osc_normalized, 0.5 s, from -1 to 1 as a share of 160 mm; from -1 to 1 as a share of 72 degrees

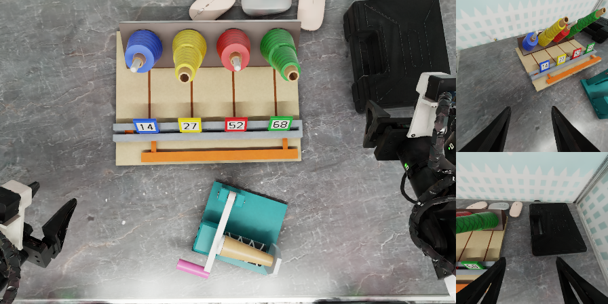R 407 -303 178, 81 0 -58, 2 -100 2, 75. L 257 257 173, 75 -32 -58, -40 -91 -1, 60. Camera 278 -4 719, 10 -3 -99, 0 -100 3

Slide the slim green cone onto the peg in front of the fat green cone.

[-0.003, 0.006, -0.002, -0.001, 0.000, 0.002, -0.64, -0.002, 0.005, 0.014, 0.000, 0.000, 0.000, -0.33]
